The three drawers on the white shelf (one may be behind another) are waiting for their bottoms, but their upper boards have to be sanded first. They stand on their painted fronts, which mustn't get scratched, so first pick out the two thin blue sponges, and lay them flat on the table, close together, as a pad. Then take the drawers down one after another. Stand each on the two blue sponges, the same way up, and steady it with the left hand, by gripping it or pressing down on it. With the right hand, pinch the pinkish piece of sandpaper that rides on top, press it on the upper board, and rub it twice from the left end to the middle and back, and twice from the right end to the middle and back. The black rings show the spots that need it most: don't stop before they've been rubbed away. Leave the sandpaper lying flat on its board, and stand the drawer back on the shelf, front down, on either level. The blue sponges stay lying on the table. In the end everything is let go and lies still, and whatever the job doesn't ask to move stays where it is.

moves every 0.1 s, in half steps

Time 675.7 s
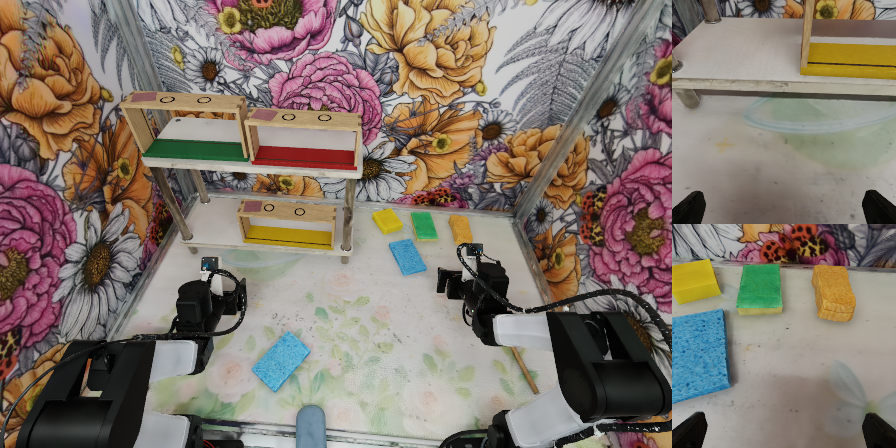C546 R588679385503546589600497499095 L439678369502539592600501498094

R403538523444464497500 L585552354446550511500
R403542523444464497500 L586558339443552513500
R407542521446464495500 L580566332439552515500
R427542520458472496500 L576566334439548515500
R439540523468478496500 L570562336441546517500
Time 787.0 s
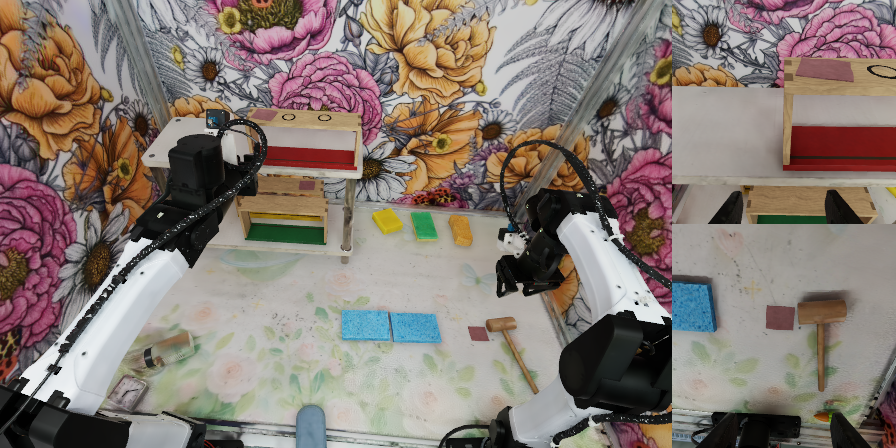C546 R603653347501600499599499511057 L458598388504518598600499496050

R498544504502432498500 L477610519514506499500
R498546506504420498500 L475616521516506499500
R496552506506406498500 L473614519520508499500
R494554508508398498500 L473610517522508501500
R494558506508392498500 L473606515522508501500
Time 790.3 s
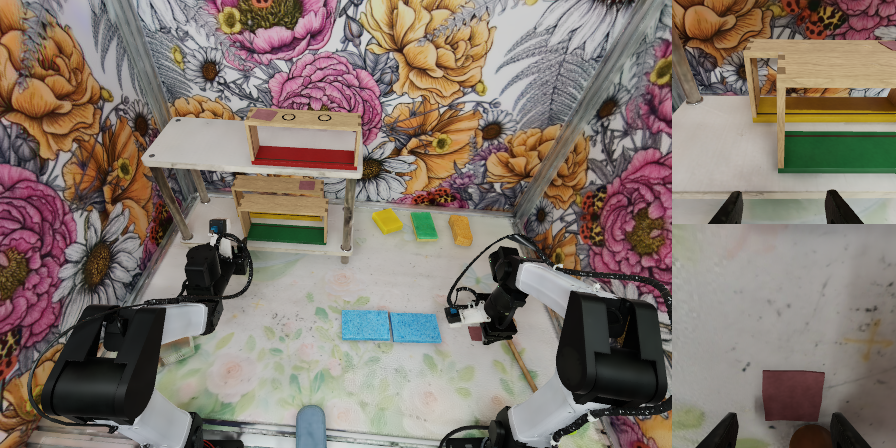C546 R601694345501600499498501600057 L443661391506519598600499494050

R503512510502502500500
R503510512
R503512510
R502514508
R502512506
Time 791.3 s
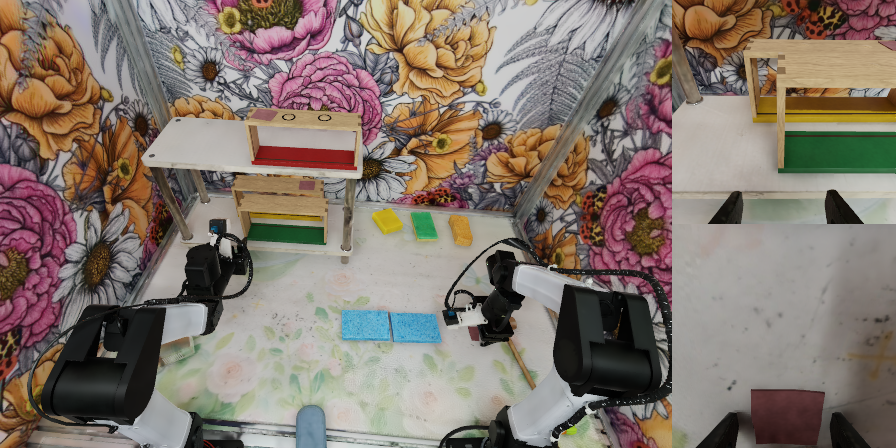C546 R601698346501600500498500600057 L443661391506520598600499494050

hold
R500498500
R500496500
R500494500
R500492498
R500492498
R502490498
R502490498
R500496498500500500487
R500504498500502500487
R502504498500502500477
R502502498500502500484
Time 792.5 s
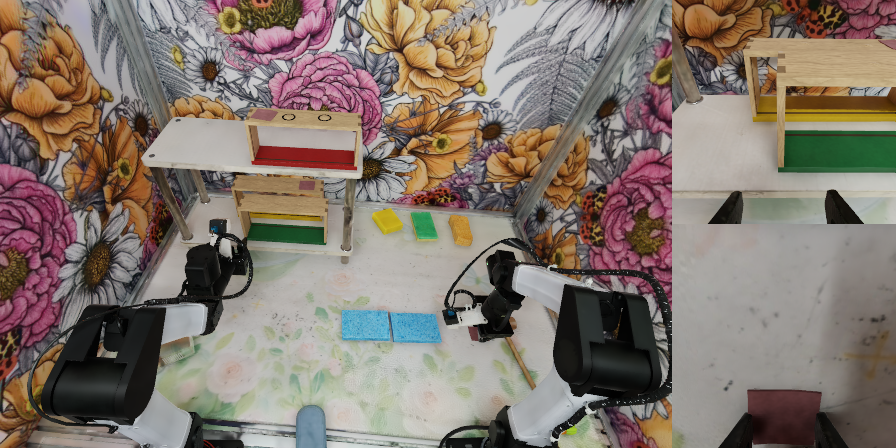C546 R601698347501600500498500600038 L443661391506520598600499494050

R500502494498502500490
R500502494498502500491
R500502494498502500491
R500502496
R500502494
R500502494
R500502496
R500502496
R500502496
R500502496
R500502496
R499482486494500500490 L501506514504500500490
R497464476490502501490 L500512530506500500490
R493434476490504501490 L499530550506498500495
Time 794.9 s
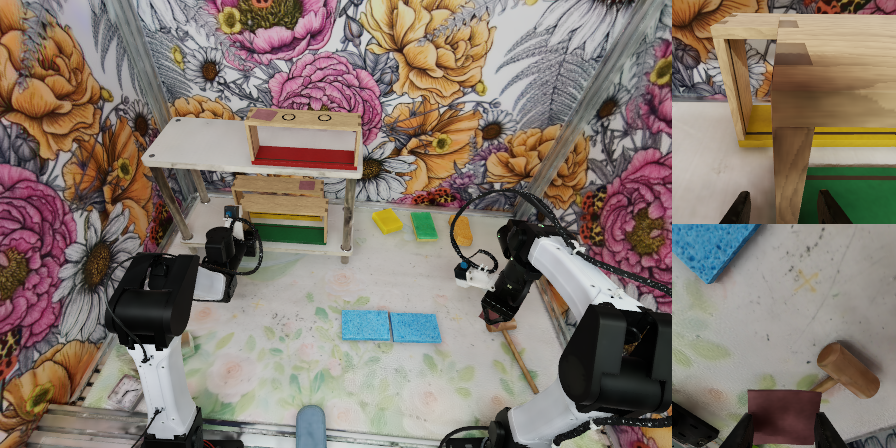C546 R599673344501600493565505576038 L444672413506520598600499494041

R498420506508598496490 L501500516
R498426504508590496490 L501502512
R498428506508582498490 L501502512
R498434506508572498490 L501502512
R498440508508566498490 L501500512
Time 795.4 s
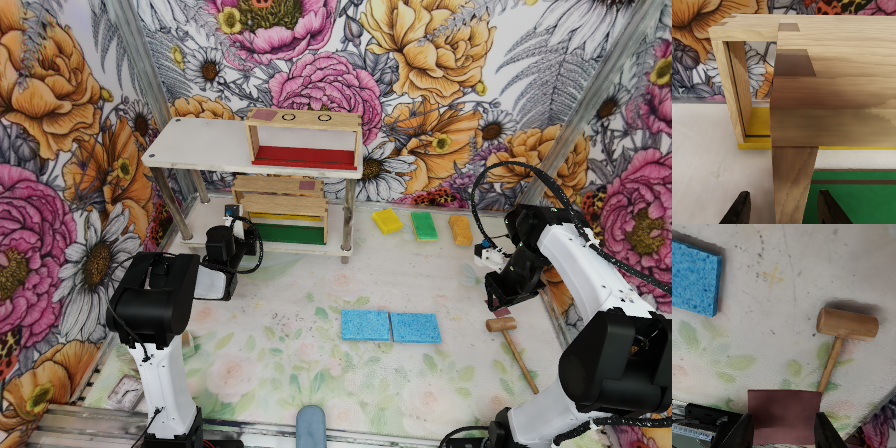C546 R598661345501600494596501528038 L444672414506520598600499494041

R497448510508556498490 L500500508
R499454510508548498490 L500500504
R499460512508536500490
R499466514508528500490
R499472516508518500490
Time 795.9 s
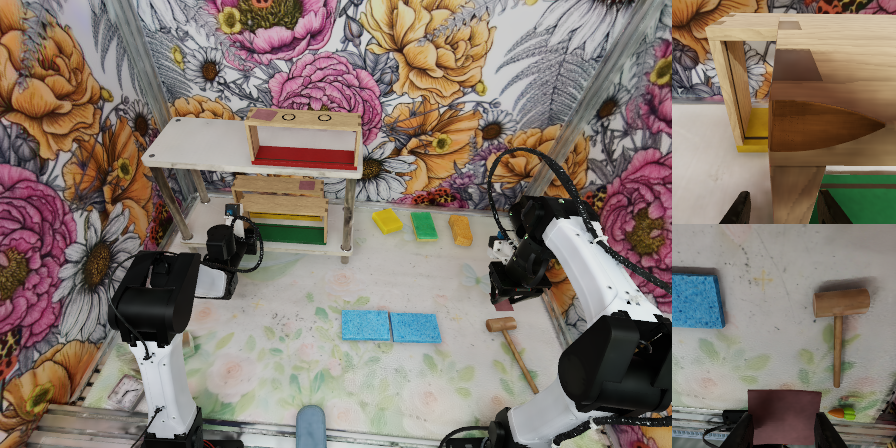C546 R598656345501600494600499504038 L444672415506520598600499494041

R499476518510512499490
R499478518510506499490
R499480518510504501490
R499480518510502501490
R499480518510502499490
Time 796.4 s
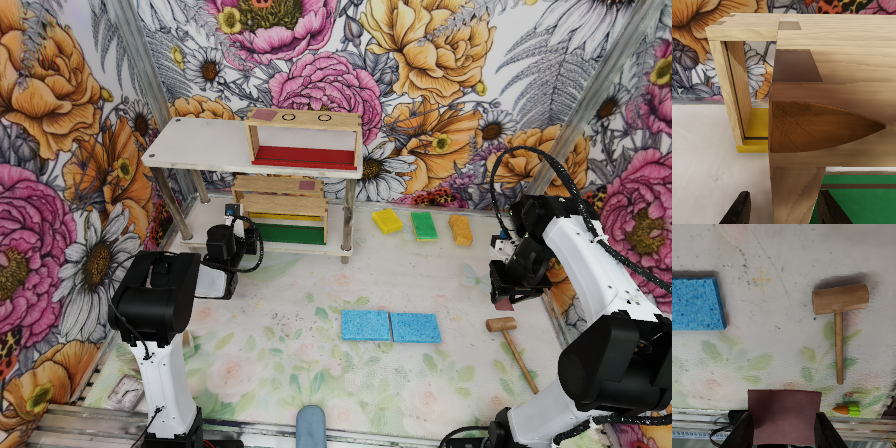C546 R598655345501600494600499500038 L444672415506520598600499494041

R501480518510502499490
R501484516510500499490
R501492510
R500496504
R500498504
R500496504
R500496504
R500498504
R500498504
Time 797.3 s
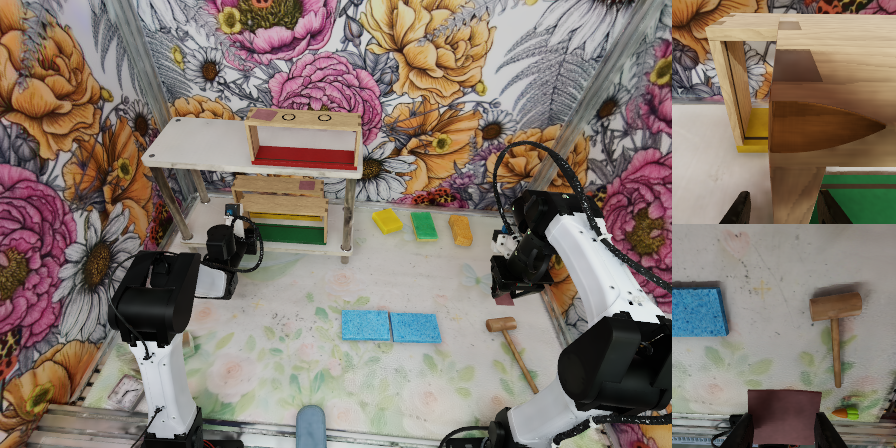C546 R598653347501600498600499500038 L444672415506520598600499494041

hold
hold
hold
hold
hold
L500498500502500500460
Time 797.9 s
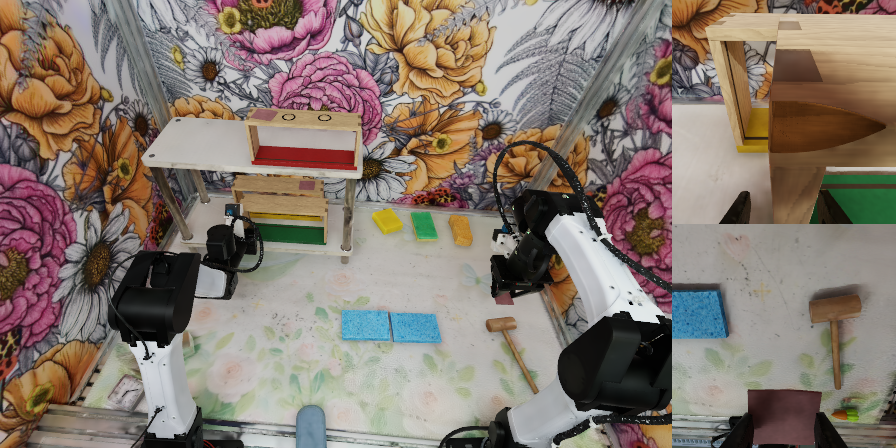C546 R598653347501600498600499500038 L444672415506520598600499494041

L500498500502500500460
L500498500502500500483
L500498500502500500495
L500498500502500500495
L500498500502500500495
L500456502508500498495
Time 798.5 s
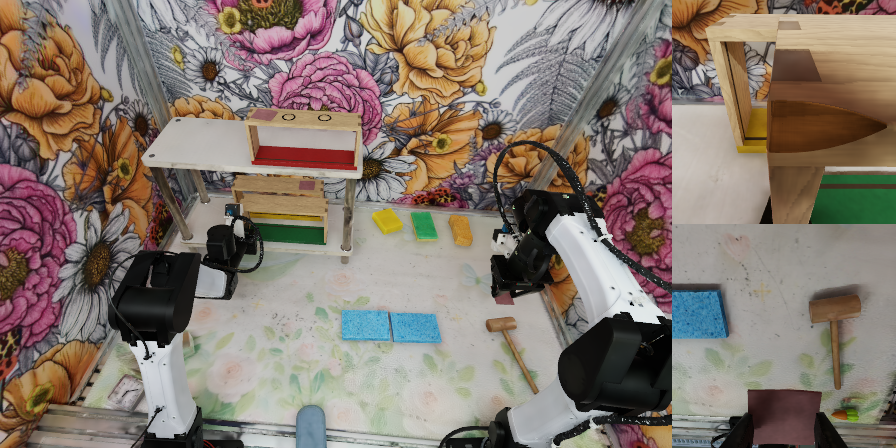C546 R598653347501600499600499500038 L444672415506520598600499494007

L500414504514500493495
L498400468516498493495
L497388432520498495495
L490392382522494495495
L487410352520490495495
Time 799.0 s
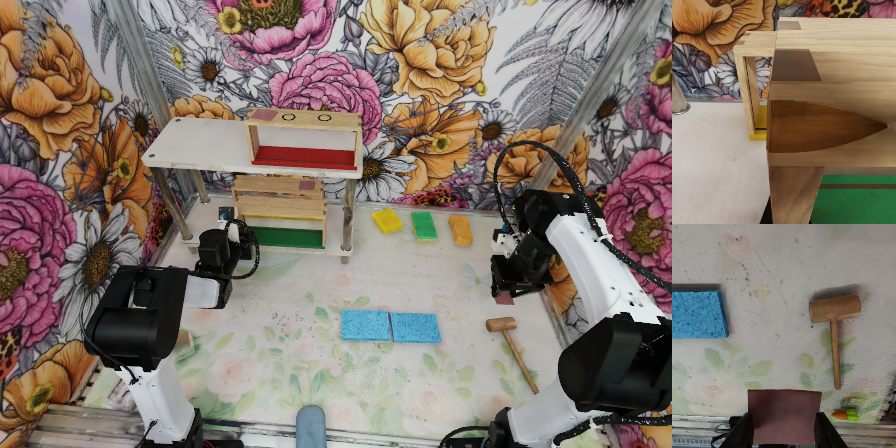C546 R598653347501600499600499500038 L443666406504520598600499496007

L510432349520484493495
L535442360520480491495
L580450388521482489495
L604454409521480485495
L612464420519480483495
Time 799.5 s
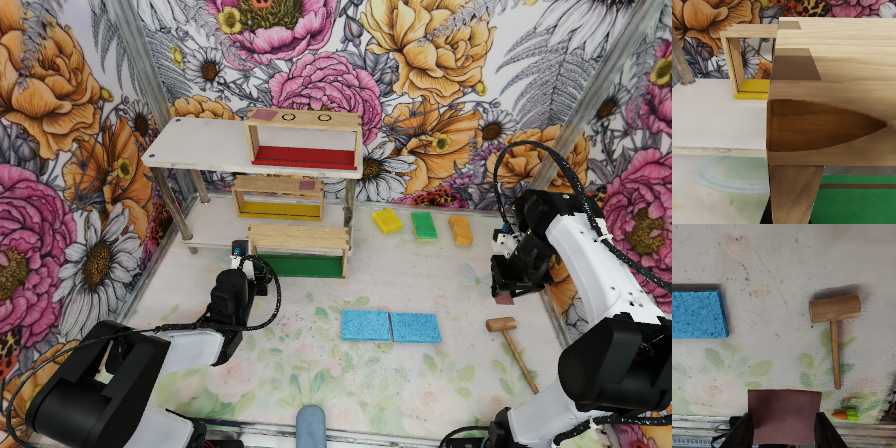C546 R598653347501600499600499500038 L460664377501519598600501499007

L610470422517478481495
L606476421515476481495
L606484423513476481495
L611490428509478484495
L615484434509480482495
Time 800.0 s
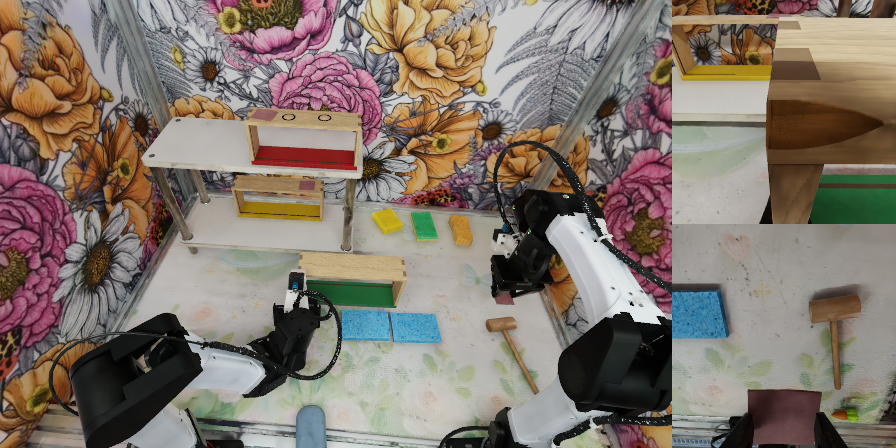C546 R598653347501600499600499500038 L491667360502517598600501498007

L605482443507482482495
L593486447505484486494
L570492456503486490494
L554494463502488492494
L531500474500492498494
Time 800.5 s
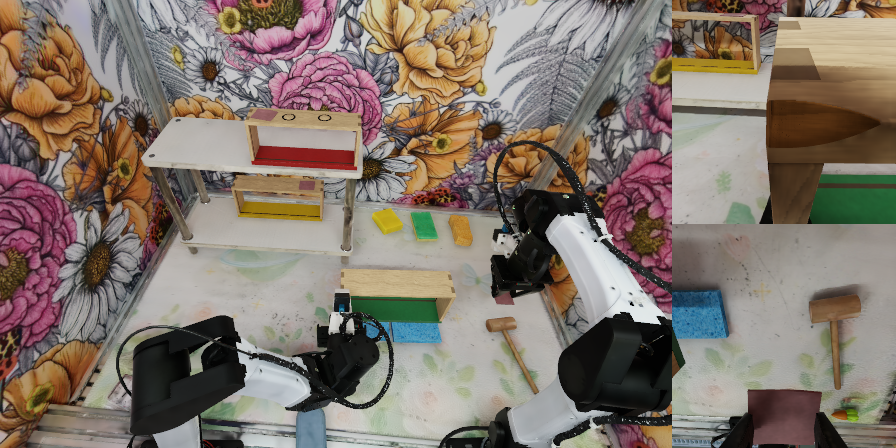C546 R598653347501600499600499500038 L513667350503516599600496497007

L517502483500494504495
L500500492500494504494
L494494496502492502494
L494486498504492498494
L494482498504492494494
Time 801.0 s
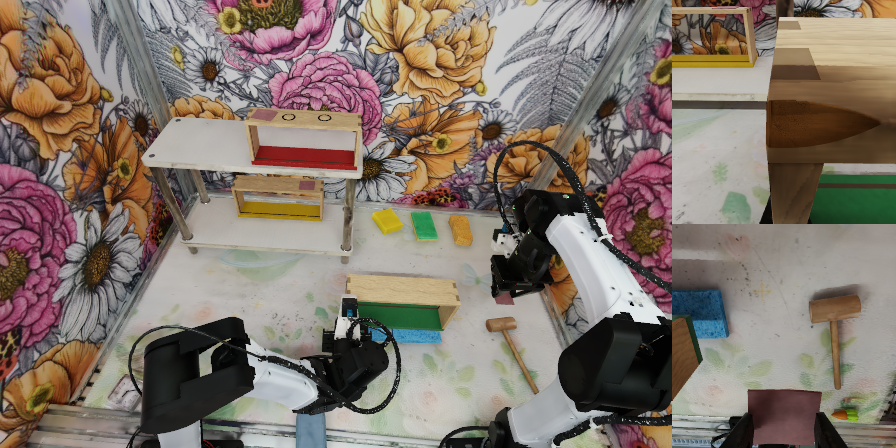C546 R598653347501600499600499500038 L514670349503518598600501497007

L496480498504494494494
L496480498504494494494
L496480498504494494494
L496484498504496494494
L496486500
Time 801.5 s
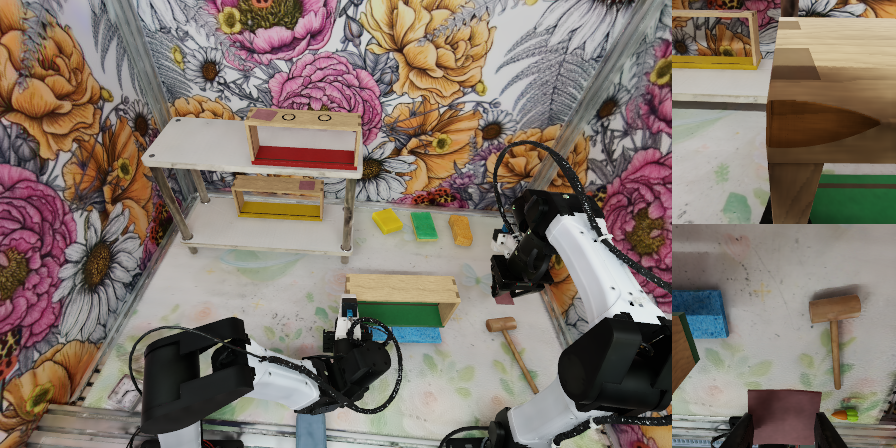C546 R598653347501600499600499500038 L514669349501517599600499500007

L496490500
L498490500
L498490500
L500492500
hold
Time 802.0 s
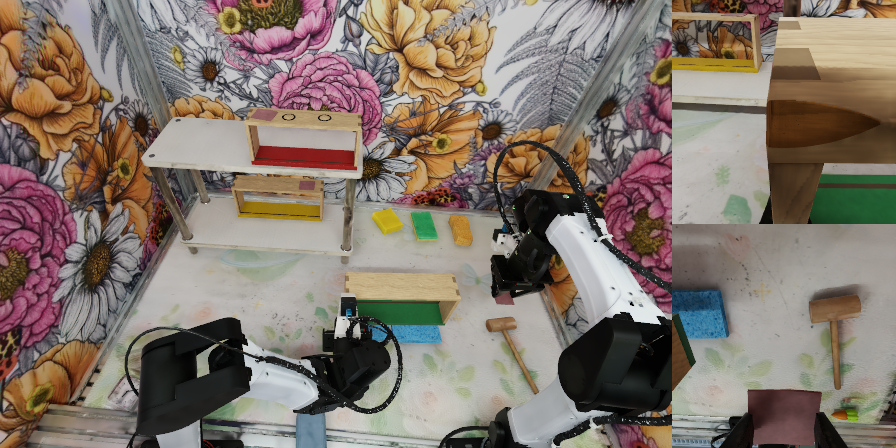C546 R598653347501600499600499500038 L514667349500516599600498500007

hold
hold
hold
hold
hold
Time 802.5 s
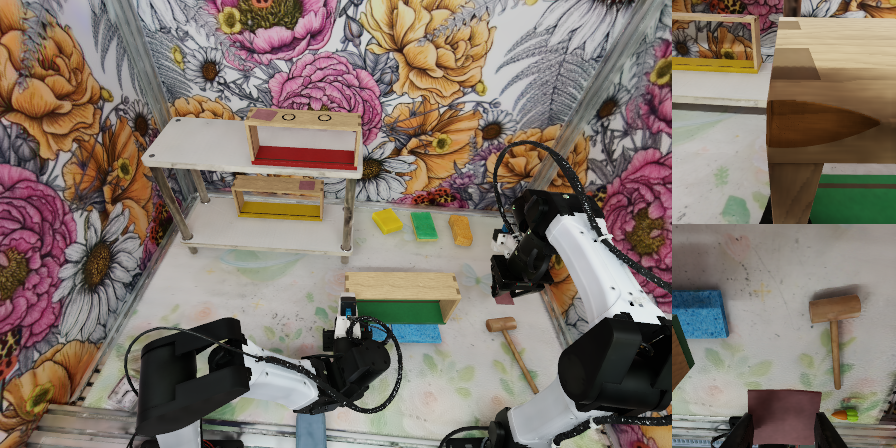C546 R598653347501600499600499500038 L514667349501516599600497500007

hold
L498504500
L498504500
L500518500
L500532502500500500494
L500558502498502504494
L500582502496502508494
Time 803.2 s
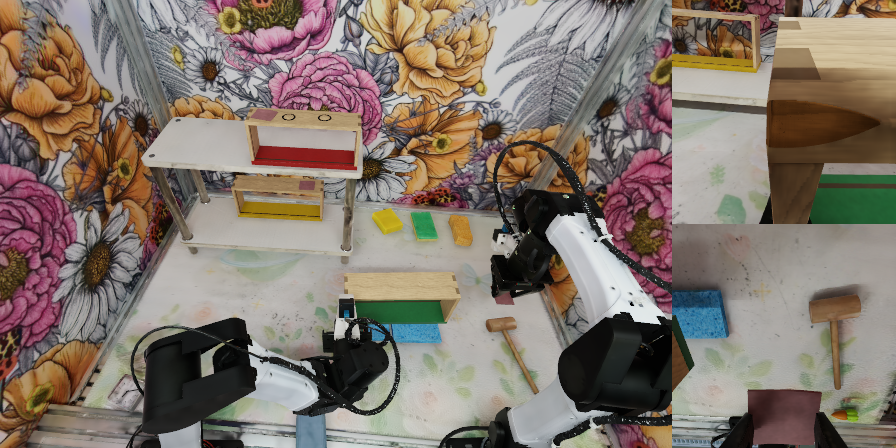C546 R598653347501600499600499500038 L514669349501515599600495500007

L498588500497502512494
L498580500497502512494
R480502501500506500490 L500560502498502508495
R462504502500510500490 L502550502
R430506504500512502490 L496556498495504514494
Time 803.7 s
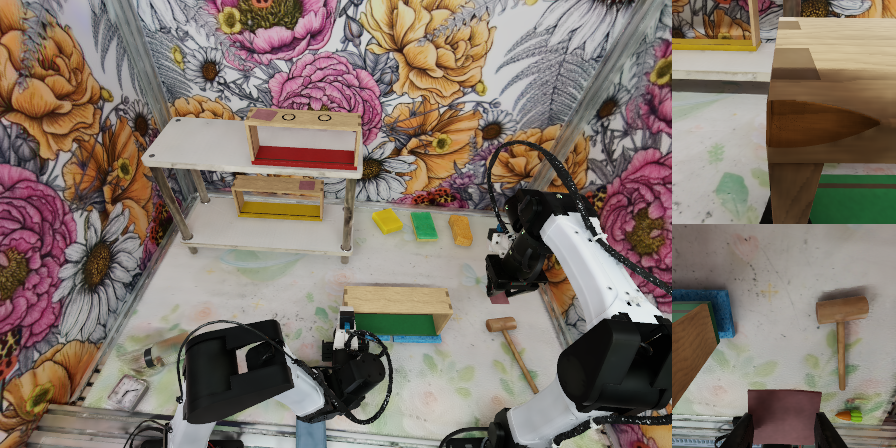C546 R594653347501600499600499501038 L514681349501516599600499500007

R408510503500514502490 L490566495489506527494
R390512504500514502490 L484574491486508537494
R380516506500514502490 L484578491482510541495
R390520508500512502490 L481582489480510545495
R405526513500512500490 L477592485477512551495
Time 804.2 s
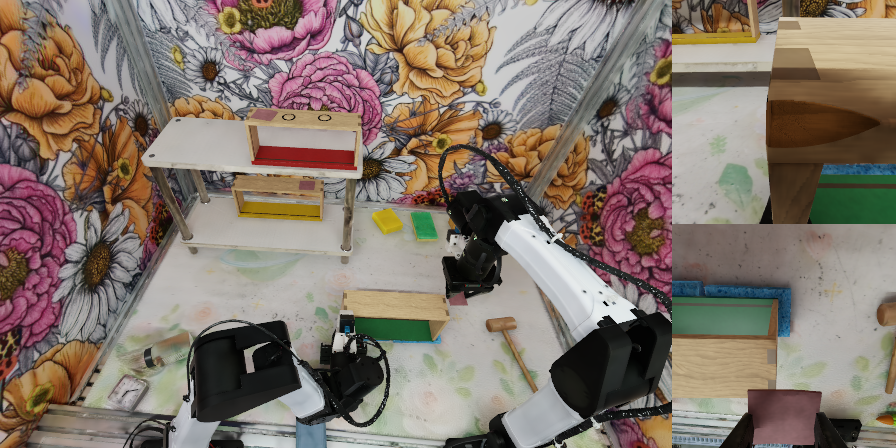C546 R571654346501600499600500504038 L513684348501517599600503499007

R429530516500512500490 L477592485477512551495
R443528517500512500490 L477588485479512551495
R463522514500510500490 L477588485479512551495
R475520511500508500490 L477586485479512553495
R487516511500506500490 L477586487479512553494
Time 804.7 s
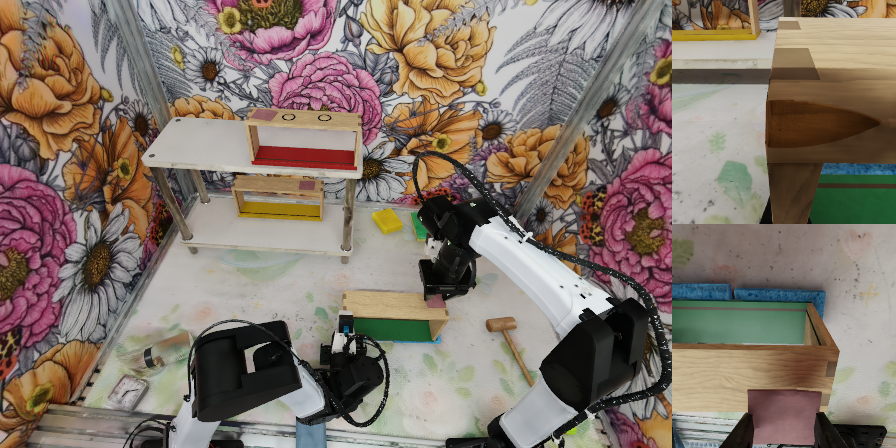C546 R561657347500600499600500503038 L513685348501518598600502499007

R493514510500506498490 L477586487479512553494
R496514508498506498490 L477580487481512553495
R496514506498506498490 L475574485481512553494
R498514508498506498490 L475574485481512553495
R498514508498506498490 L475574485481512553495
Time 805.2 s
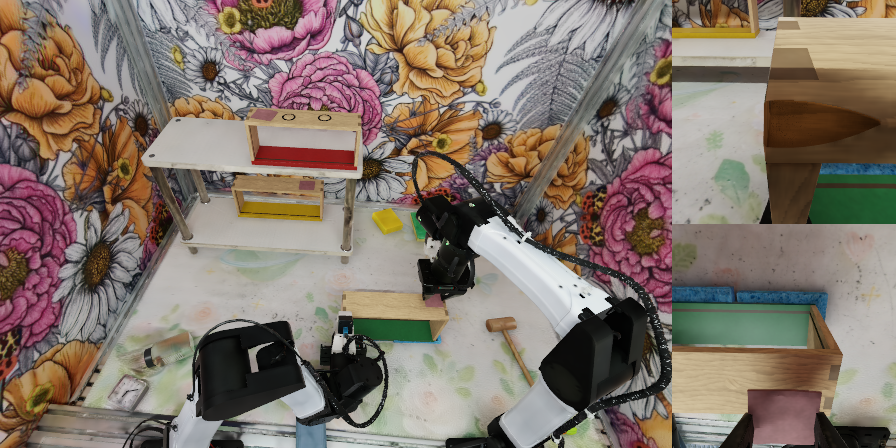C546 R561658347500600499600500502038 L513686348501517598600501499007

R498512506 L475574485481510553495
R498508504 L475574485481510553495
R500504500 L475574485481510553495
L475574487481510553495
L475574487481510553495
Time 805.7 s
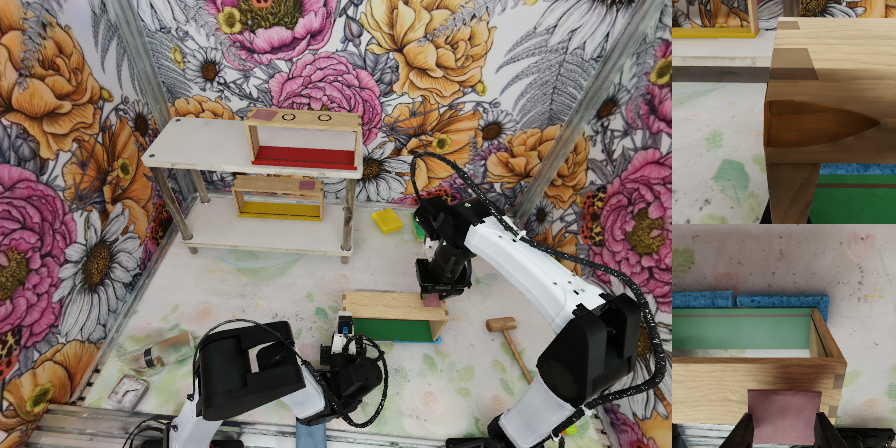C546 R560659348500600499600500500038 L513686348501517598600501499007

L475574485481510553495
L475574485481510553495
L475574485481510553495
L475574487481510553495
R500510498504496500490 L475574485481510553495
R498520498506494500490 L475574485481510553495
R498520494506494500490 L475574485481510555495
R498510498508496504490 L475574487481510555495
R498498500510496503490 L475574487481510553495
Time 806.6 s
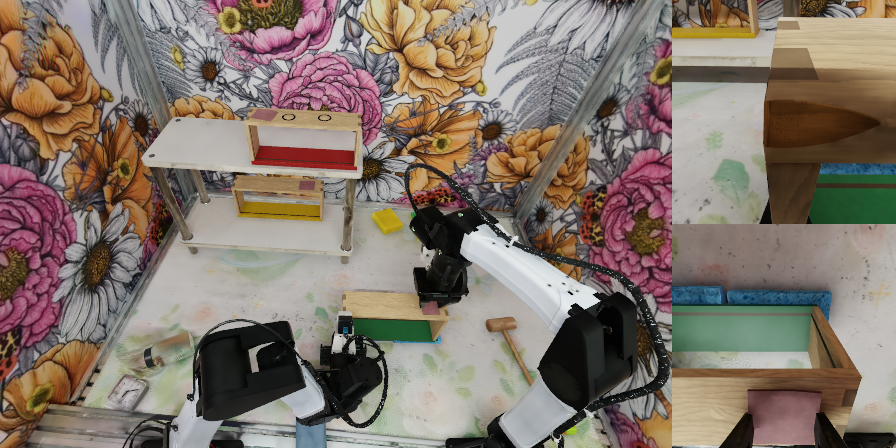C546 R560664346502600498600498502038 L513686348501517598600501499007

R500500498506498504490 L475574487481510553495
R500500498504498502524 L475574485481510553495
R500498498502498502524 L475574485481510553495
R498498498502498502516 L475574485481510553495
R492498500 L475574485481510553495
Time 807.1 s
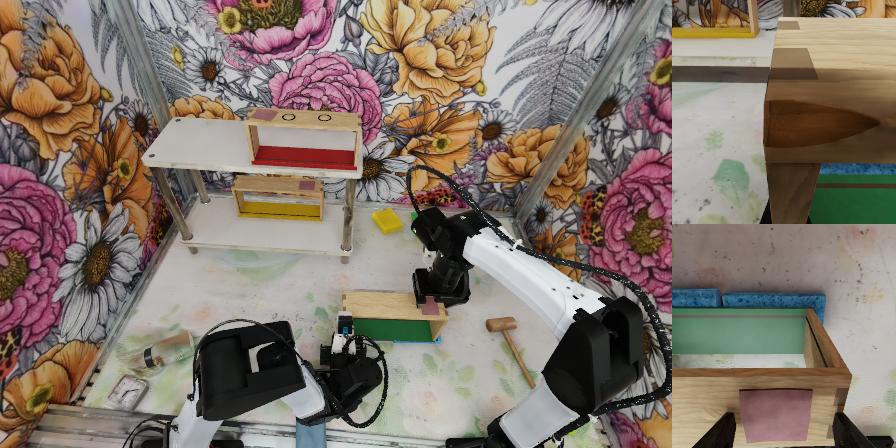C546 R562664346504600500600496502060 L513686348501517598600501499007

R492498498 L475574485481510555495
R492498498500498506500 L475574485481510553495
R494482496498498504500 L475574487481510553495
R498466492 L473574487481510553495
R496462496 L475574487481510555495
R498460502502498502500 L475574485481510555495
R500472502 L475574485481510553495
R502482498 L475574485481510553495
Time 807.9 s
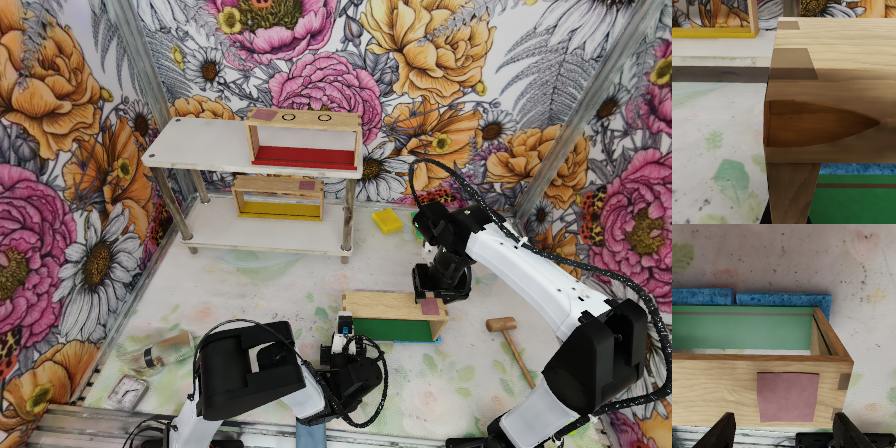C546 R560660346501600501600499502060 L513686348501517598600501499007

R504486498 L475574485481510555495
R504486498 L475574485481510553495
R504486500 L475574487481510555495
R502486500 L473574487481510555495
R502490502 L475574485481510555495
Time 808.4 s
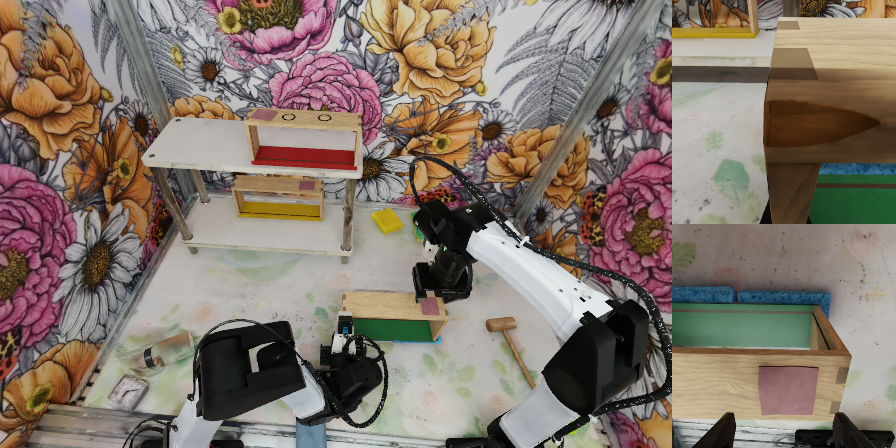C546 R560659346500600501600500502060 L513686348501517598600501499007

R504496500 L475574485481510555495
L475574485481510553495
L473574487481510555495
L475574485481510555495
L475574485481510553495
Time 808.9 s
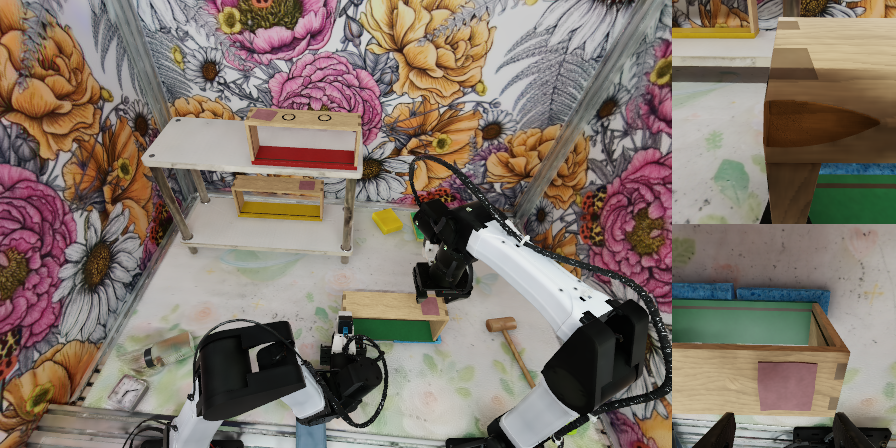C546 R560659346501600500600499503060 L513686348501517598600501499007

L475574485481510553495
L473574487481510555495
R520496499500496500500 L484546493488506535495
R540492498498492500500 L494516500495500516495
R578486494498490500500 L498502502498498508495
R604480491498490500500 L502492504500496500495
R623472486498492500500 L502492504
